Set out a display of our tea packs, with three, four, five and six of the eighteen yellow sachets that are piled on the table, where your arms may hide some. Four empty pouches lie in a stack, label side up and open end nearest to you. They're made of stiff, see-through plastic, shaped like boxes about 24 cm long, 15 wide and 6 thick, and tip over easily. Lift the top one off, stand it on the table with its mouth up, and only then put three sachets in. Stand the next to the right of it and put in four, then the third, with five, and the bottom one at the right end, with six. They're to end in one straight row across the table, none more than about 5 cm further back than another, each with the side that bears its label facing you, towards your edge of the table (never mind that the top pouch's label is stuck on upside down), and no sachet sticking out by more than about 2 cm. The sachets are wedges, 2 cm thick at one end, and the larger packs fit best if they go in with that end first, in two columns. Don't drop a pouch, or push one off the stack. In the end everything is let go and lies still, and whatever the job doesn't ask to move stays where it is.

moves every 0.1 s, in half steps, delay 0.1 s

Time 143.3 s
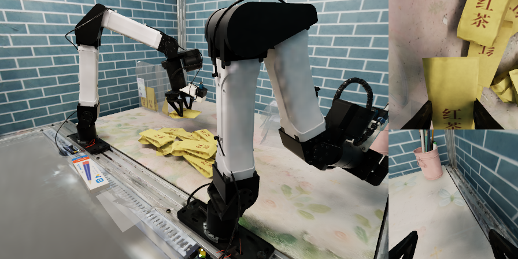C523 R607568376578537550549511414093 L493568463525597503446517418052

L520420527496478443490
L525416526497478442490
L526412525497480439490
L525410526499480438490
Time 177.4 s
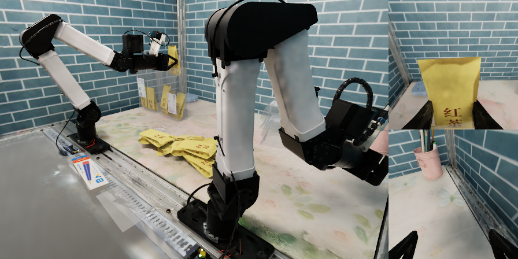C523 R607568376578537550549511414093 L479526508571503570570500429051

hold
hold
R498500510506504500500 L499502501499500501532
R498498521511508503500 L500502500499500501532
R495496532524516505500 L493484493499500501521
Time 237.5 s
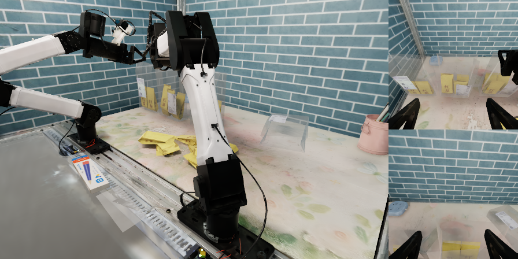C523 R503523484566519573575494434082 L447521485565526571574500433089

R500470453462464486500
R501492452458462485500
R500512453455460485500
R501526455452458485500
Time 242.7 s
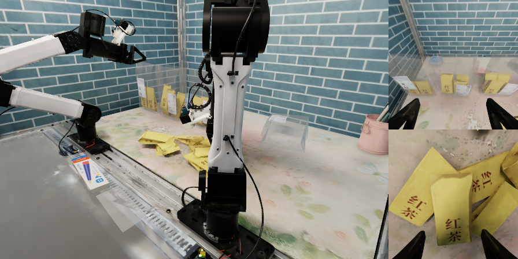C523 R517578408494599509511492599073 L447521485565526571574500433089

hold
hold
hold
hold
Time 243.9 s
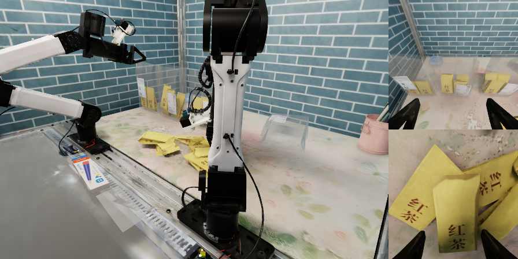C523 R517581407494600504511497599073 L447521485565526571574500433089

R495516513497500500500
R494518514497498500500
R494516514
R492512515
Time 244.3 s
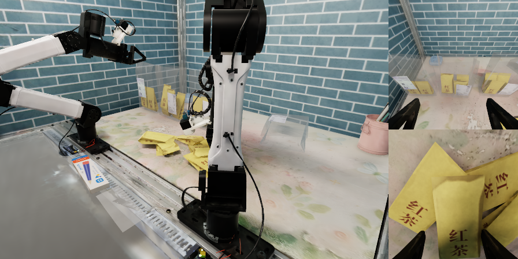C523 R517584407493600501511500599073 L447521485565526571574500433089

R495508515
R495506515
R495506515
R495506515
R495504513
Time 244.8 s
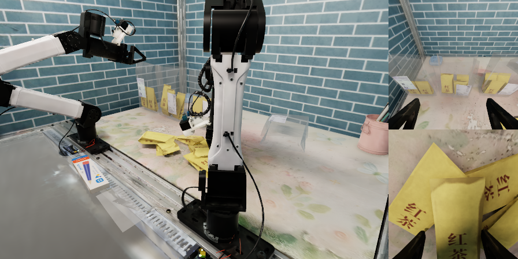C523 R517584408493600501510500599073 L447521485565526571574500433089

R498502507
hold
hold
hold
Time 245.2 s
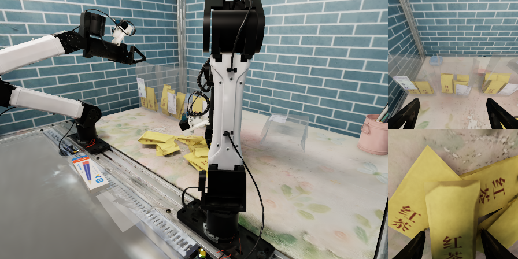C523 R516584409493600501510499600073 L447521485565526571574500433089

hold
R500500500499502501467
R500500500499502501467
R500500497499502501482
R500500497499500501489
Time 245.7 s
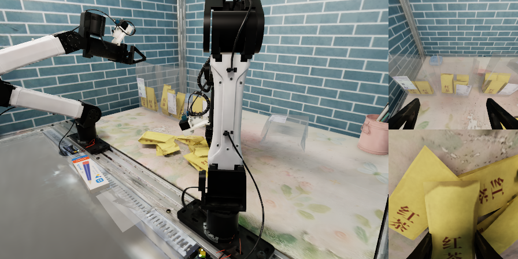C523 R517584409493600501510499600050 L447521485565526571574500433089

R500500497499500501490
R499500496499500501490
R500500497500500500490
R499482496506500500490
R499464496514500500490
R499440501527504499490
R497424506537508501490
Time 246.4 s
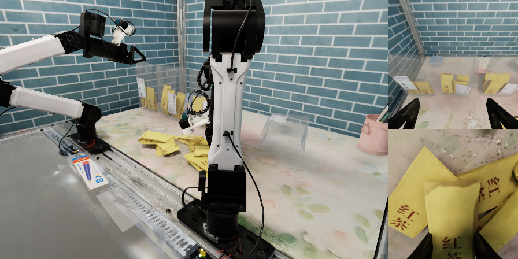C523 R517582410494600505510496599050 L447521485565526571574500433089

R494426517540516504490
R492436529542522507490
R490444542544528511490
R489444549545530513490
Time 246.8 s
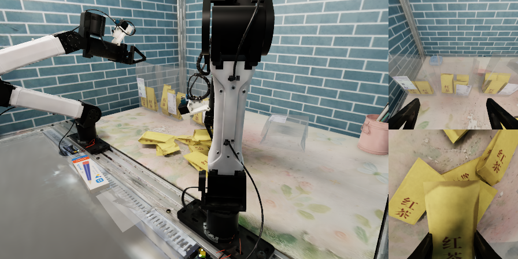C523 R516571412494597524518477596050 L447521485565526571574500433089

R487440556548532515490
R486434560549532517490
R487432562550532518490
R487428565550534518490
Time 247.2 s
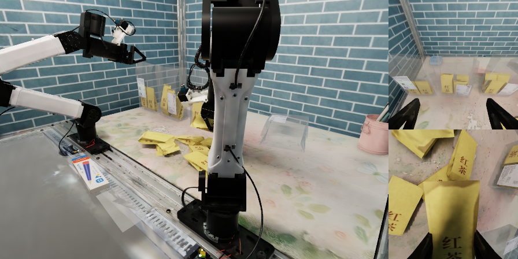C523 R514562419493589546535459584050 L447521485565526571574500433089

R488424566553534518490
R492420568555534517490
R498416568555536517490
R501412571556538516490
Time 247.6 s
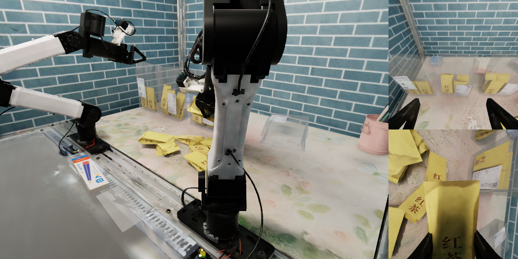C523 R512555426493579561549449571050 L447521485565526571574500433089

R501408571556540516490
R502406567559540516490
R505402567560540517490
R508398564562540519490
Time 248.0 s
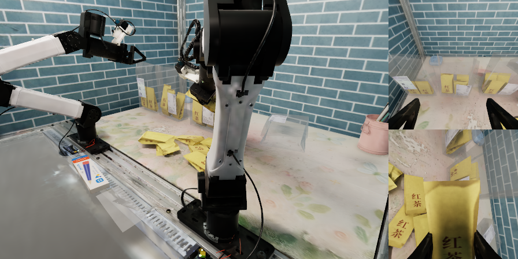C523 R510546435498565576562441552050 L447521485565526571574500433089

R508394564563538520490
R507394562564536522490
R507398560564536522490
R508398555563534523490
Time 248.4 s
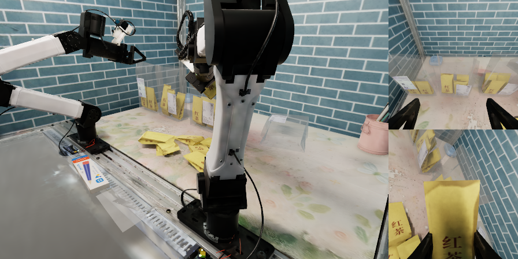C523 R509535444505546589573437528050 L447521485565526571574500433089

R510394551564534524490
R513390548566534526490
R513386546567534527490
R516380543569532529490
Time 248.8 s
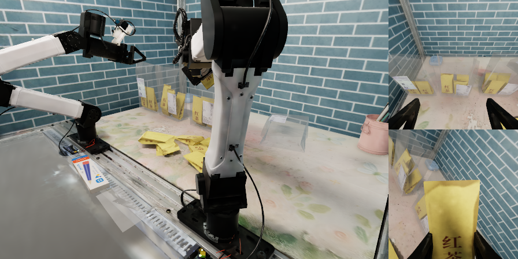C523 R508528452514528595580441506050 L447521485565526571574500433089

R519372540570534530490
R523366539571534535490
R523374536570536536490
R527386532568536537490
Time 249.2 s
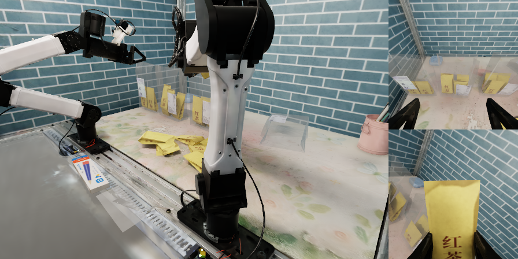C523 R508519461524509597585451483050 L447521485565526571574500433089

R530402529564538539490
R532412528561538541490
R533424526560540543490
R533436524557540543490
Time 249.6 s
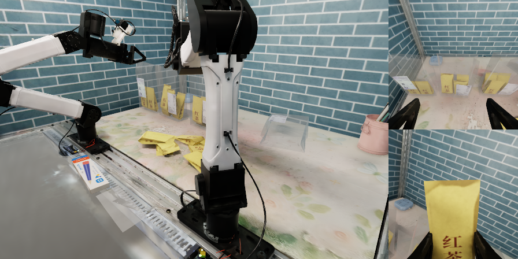C523 R511511469539494592587469461050 L447521485565526571574500433089

R535456519553540544490
R533472518551540545490
R531502512541538541490
R525522506533534535490
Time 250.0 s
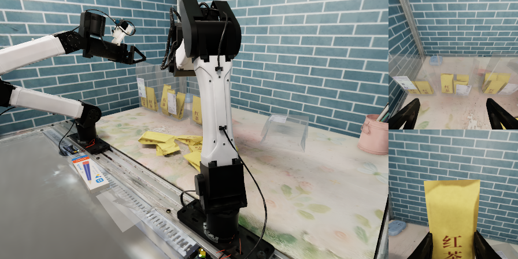C523 R514509477555486582582491443050 L447521485565526571574500433089

R518524496525526526490
R516520485516518517490
R512510475512512510490
R509508472510508507490
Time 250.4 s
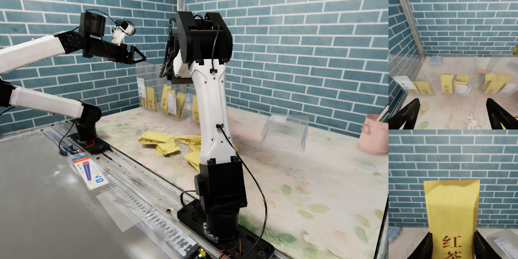C523 R517517479565488575576500435050 L447521485565526571574500433089

R508514471507508504490
R506506475507506504490
R506498475508506503490
R505494476508504503490
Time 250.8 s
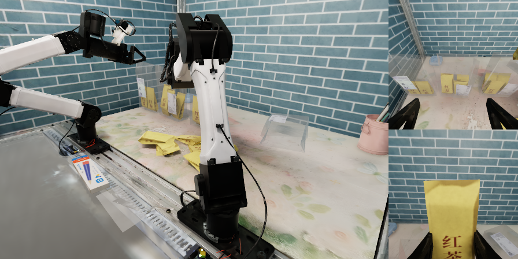C523 R517521478566491575575497434050 L447521485565526571574500433089

R505496476508504503490
R505494476508504503490
R506490475508506503490
R505484476510506505490
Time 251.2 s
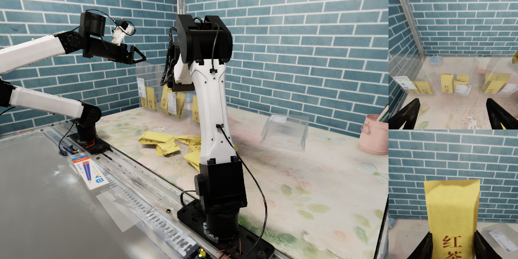C523 R517525477566492575575495434050 L447521485565526571574500433089

R506482478510506505490
R505482479510506505490
R505482479510504505490
R505482479510506505490
R505482479510506505490
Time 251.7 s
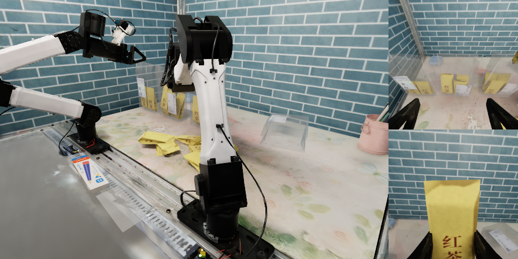C523 R517525477566492575575496434050 L447521485565526571574500433089

R505480482508504503490
R505480485508504503490
R503478492508502503490
R502482496507500502490
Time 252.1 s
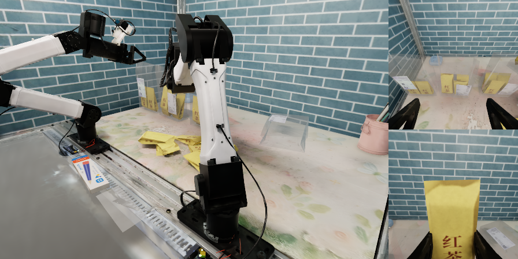C523 R518525475568492573573497432050 L447521485565526571574500433089

R499490499
R499496501
hold
hold
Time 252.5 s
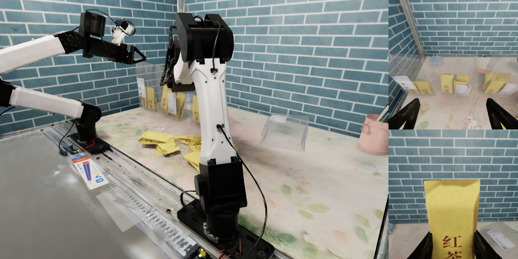C523 R519523474568490572573500431050 L447521485565526571574500433089

hold
R499500501500500500532
R499500501500500500532
R499502501500500500522
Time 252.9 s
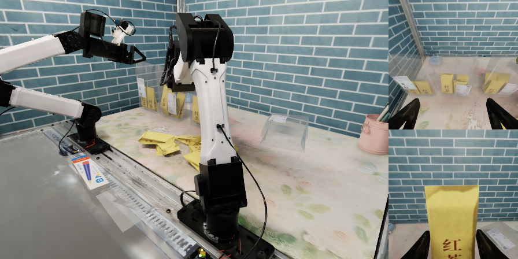C523 R519523474568490572573500431081 L447521485565526571574500433089

hold
hold
hold
hold
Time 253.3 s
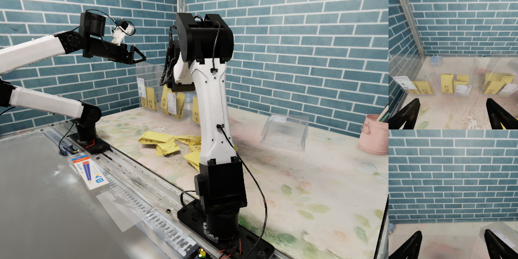C523 R518523474568490573573500432082 L447521485565526571574500433089

R493482493
R486464485
R479458475489492494500
R480456467478486491500
R488484464464480485500
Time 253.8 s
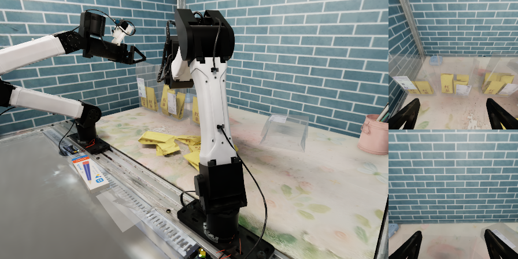C523 R515516471566490574575500434082 L447521485565526571574500433089

R491520470454474480500
R491560479444468479500
R492582483440466480500
R493588481440464480500
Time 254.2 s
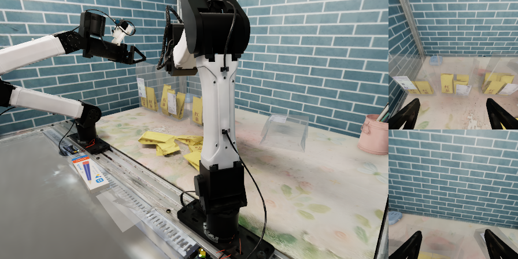C523 R514514465557498582581487443082 L447521485565526571574500433089

R501584477442464483500
R505584473442464486500
R505584470444464487500
R504588469442464488500
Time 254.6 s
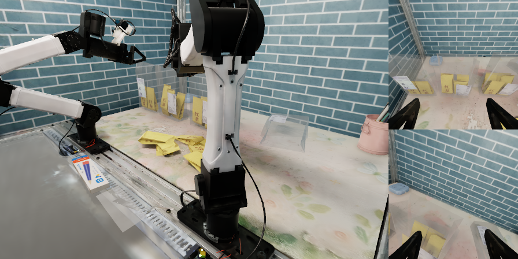C523 R515523460544514589587469462082 L447521485565526571574500433089

R504594466441464490500
R502596465441462490500
R504598460441462493500
R504598458442462494500
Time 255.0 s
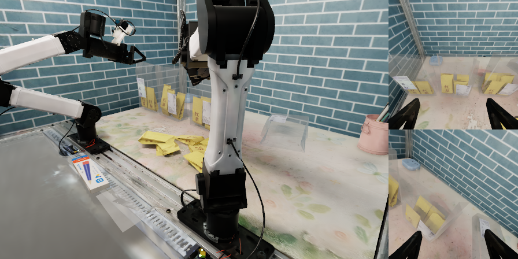C523 R516533455529536589590459488082 L447521485565526571574500433089

R503598456442462494500
R500600453444460496500
R500598450442460497500
R499594449443460498500
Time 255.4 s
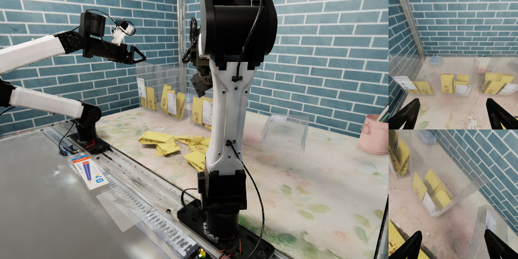C523 R518545449517557581589456512082 L447521485565526571574500433089

R500590448446460498500
R499586452448458500500
R500584453448458500500
R498586455448458500500
